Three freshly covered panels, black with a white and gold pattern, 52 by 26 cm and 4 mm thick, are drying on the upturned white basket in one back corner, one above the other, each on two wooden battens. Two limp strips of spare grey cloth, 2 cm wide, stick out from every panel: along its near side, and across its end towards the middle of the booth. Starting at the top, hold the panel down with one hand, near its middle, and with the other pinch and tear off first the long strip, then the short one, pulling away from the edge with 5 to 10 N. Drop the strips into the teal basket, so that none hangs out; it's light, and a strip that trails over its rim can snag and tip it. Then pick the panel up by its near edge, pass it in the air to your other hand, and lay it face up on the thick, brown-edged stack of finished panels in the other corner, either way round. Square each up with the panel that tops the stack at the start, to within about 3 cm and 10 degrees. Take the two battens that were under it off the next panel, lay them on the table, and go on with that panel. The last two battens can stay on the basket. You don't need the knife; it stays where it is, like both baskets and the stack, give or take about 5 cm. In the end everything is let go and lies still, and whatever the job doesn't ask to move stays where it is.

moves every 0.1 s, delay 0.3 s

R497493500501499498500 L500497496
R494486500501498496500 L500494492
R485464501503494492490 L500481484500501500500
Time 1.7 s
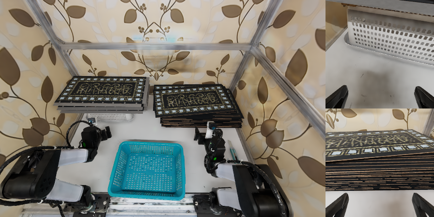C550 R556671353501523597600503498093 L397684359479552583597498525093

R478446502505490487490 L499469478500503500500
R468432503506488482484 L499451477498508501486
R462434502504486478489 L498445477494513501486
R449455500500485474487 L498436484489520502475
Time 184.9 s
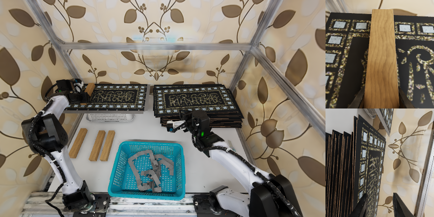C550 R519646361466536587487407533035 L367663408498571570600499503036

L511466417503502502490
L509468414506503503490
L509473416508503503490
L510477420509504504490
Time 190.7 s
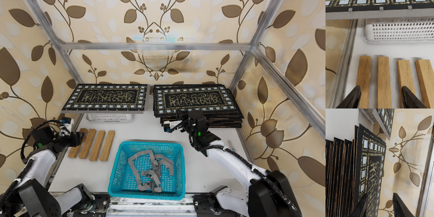C550 R512647361463536585487407534035 L377665344501565576600503496056

R424500506501500507500 L519498561492512498487
R424500506501500508500 L521505571495515500479
R423501505501500508500 L522504578498518501486
R423503504500499507500 L522500581500520501480
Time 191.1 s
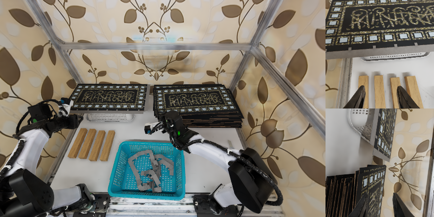C550 R486650361454537581487407535035 L381650360510568573599499488040

R423503504500499507500 L524498582502521501487
R422504503499498507500 L523503573501520501489
R422506503499498506500 L522510563500518501495
R426511502498498504500 L516517542499513501493
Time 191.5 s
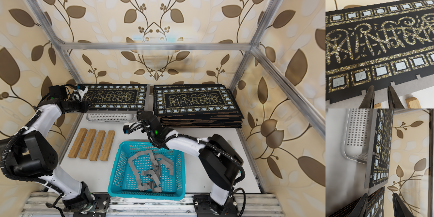C550 R458651362447533578492406534035 L387653387523570567595498470014

R432517502497498502500 L511521526498509500500
R448524503497499500500 L507521509497505500500
R461530505496500498500 L504517505499504501500
R478536508496501497500 L504515502
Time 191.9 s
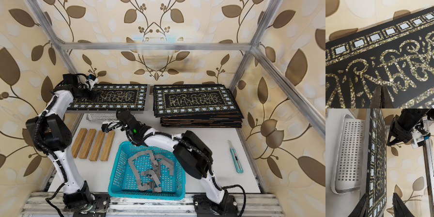C550 R430650364440526575500405532035 L393656409533569565590499456000

R486537510497501496500 L504517501
R492535509498501496500 L504520501
R494532510498501496500 L504518502
R496524508499501497500 L503513502
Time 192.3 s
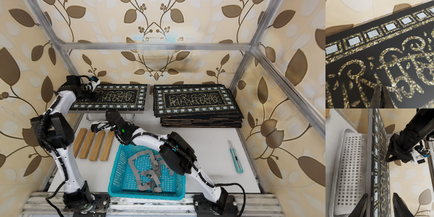C550 R416655366437525574502406534035 L393661410534570563589498454000

R497518506 L503515500
R500513504 L503515498
R501510503 L502515496497501501500
R502509503 L502515495496501501500
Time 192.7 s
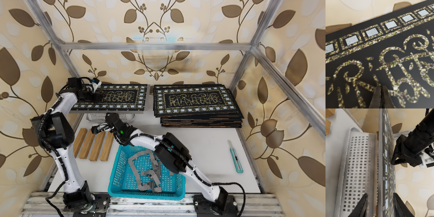C550 R413662368438527574500406535035 L393663411535568564588499453000

R502509503 L502515495496501501500
R502509503 L502515494495500501500
R502509502 L502515494495500501500
R502508502 L502515494495500501500
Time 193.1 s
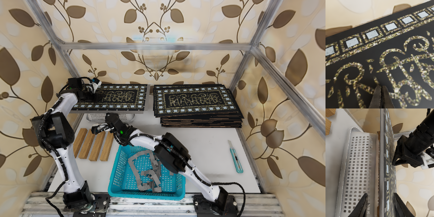C550 R413663368438527574500406535035 L394663412535567565588500453000

R502505502 L502514494495500501500
R501502501 L502514494495500501500
L502514494495500500500
L501513495495500500500
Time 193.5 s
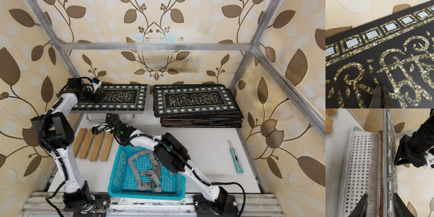C550 R413665369438528573499406535035 L394663412535567566588500453000

L502513495495500500500
L502513495495500500500
L501513495495499500500
L501513495495499500500
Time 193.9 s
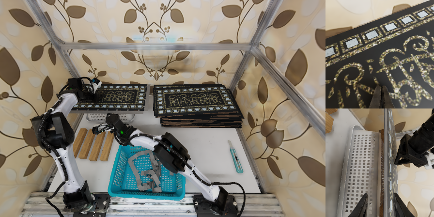C550 R413665369438528574499406535035 L394663412535566566588501452000

L501513495495499500500
L502513495495499500500
L502513495495499500500
L502513495495500499500
L502513495494500499500
R504500505500501500500 L500513495494499499500
R508500511500502500500 L497513495494499500500
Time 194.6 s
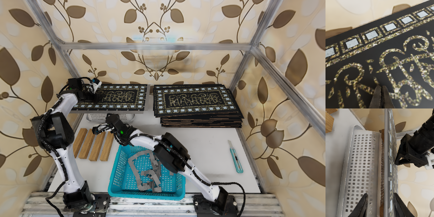C550 R413665369439529574498406535035 L394663412535566566588501452000

R515500519500504500500 L495513495494499500500
R520500525500505500500 L493513495494499500500
R520501525500505500500 L493513495494499500500
R518500521500505500500 L494513495494499499500
R510500512500503500465 L494513496494499499500
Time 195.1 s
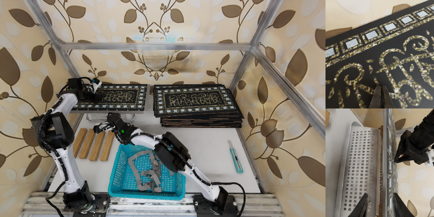C550 R416665372440529575499406535035 L394663412535566566587502452000

R503500504500501500465 L494513496494498499500
R500501501499500500486 L495513496494498499500
L495513496494498499500
R499502499 L496513496495498499500
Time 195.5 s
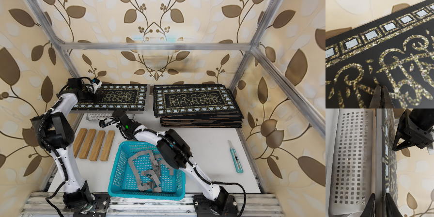C550 R421665379444529578501406535007 L394663412535567566587502451000

R499502499 L497512496495499499500
R499502496 L497512496496499499500
R499501494 L498512496496499499500
R498501487 L497512496496499499500
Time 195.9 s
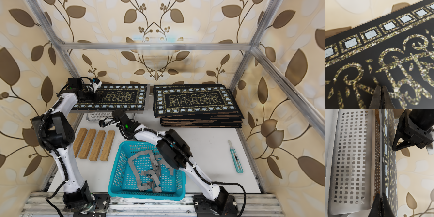C550 R421665379445529578501406535001 L394663412535567565587501451000

R499500481 L497512496496499499500
R499500470499499500500 L497512496496499499500
R498497460499498498500 L497512496496499499500
R496496451497491491500 L497511497497499500500
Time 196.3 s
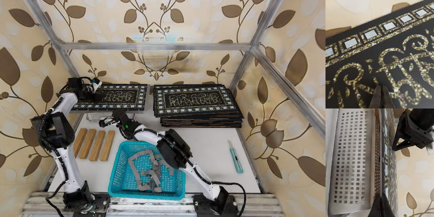C550 R422665379445528578501406535001 L394663412536567565587501451000

R494494448496486486500 L496511498497498500500
R495487448495479480500 L496511498497498500500
R498483449495474476500 L495511498497498500500
R500484447495472475500 L495511498497498500500
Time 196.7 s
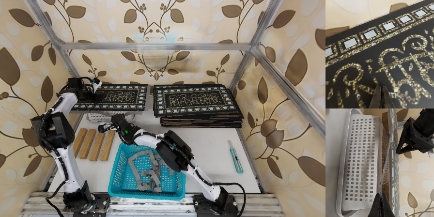C550 R421668370444531576497407536001 L394663411537567564587500450000

R499487444495471477500 L495512498497498501500
R497490438495472481500 L495512498497498501500
R496492432494473484500 L495512498497498501500
R496486436495476489500 L495512498497498501500
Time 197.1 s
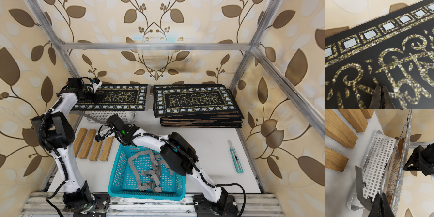C550 R419666358436547561470412537001 L394663411537567564587499450000

R496480443497478493500 L494511498497498501500
R497464464501483501500 L494512498497498501500
R497450483504488508500 L494511498497498501500
R497435503508494516500 L494511498497498501500
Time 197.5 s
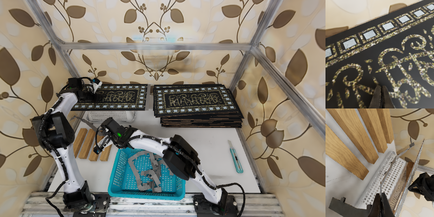C550 R416668341433561543448421532001 L395663411538567564586499450000

R496424516511497522500 L494512498497498501500
R495417526513500526500 L494512498497498501500
R497413533514501528500 L494512498497498501500
R498410532515502529500 L494511498497498501500
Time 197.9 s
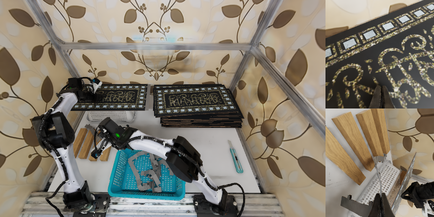C550 R414661337427558537448419525001 L395663411538567564586499450000

R497404529516501531500 L494511498497498501500
R499399522518501532500 L494511498497498501500
R503400517518501532500 L494511498497498501500
R511402509519501532500 L494511498497498501500
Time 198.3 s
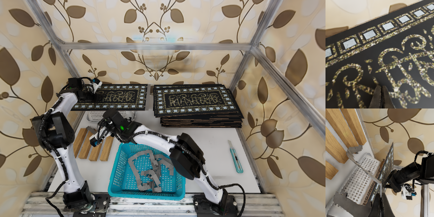C550 R414646348419538545466408518001 L395663411538567564586499450000

R517400503519502533500 L494512498497498501500
R524396497520502534500 L494512498497498501500
R530395493520502534500 L494511498497498501500
R535393491521503535500 L494512498497498501500
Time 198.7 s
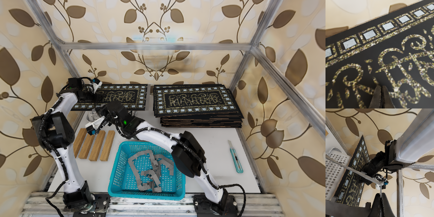C550 R413627355415511551490401504001 L395663411538567564586499450000

R538394491521503535500 L494511498497498501500
R538401491520504533500 L494511498497498501500
R538407491518504530500 L494512498497498501500
R534419490515503526500 L494512498497498501500
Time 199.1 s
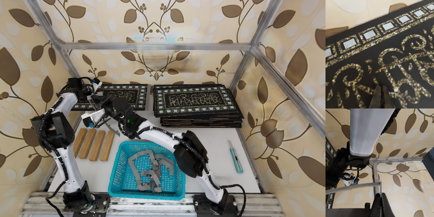C550 R416606356417479552517402488001 L395663411538567564586499450000

R529435491512503521500 L494511498497498501500
R521460494508502514500 L494512498497498501500
R514476497504502509500 L494511498497498501500
R511485498502501506500 L494511498497498501500
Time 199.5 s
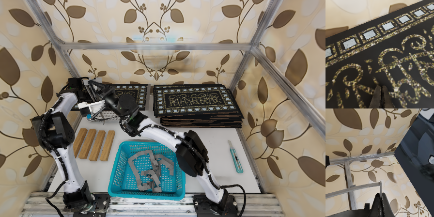C550 R423585355427452549539412472001 L395663411538567564586499450000

R509489500501501504500 L494512498497498501500
R508491500501501503500 L494511498497498501500
R508491500501501503500 L494512498497498501500
R507492500501501503500 L494512498497498501500
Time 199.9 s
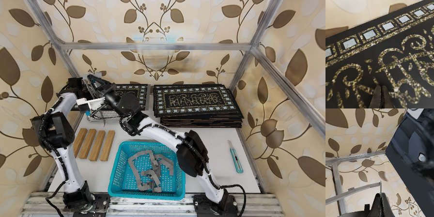C550 R426579354431445547544416468001 L395663411538567564586499450000

R505493499 L494511498497498501500
R504494498 L494511498497498501500
R503496498 L494512498497498501500
R502497498 L494511498497498501500
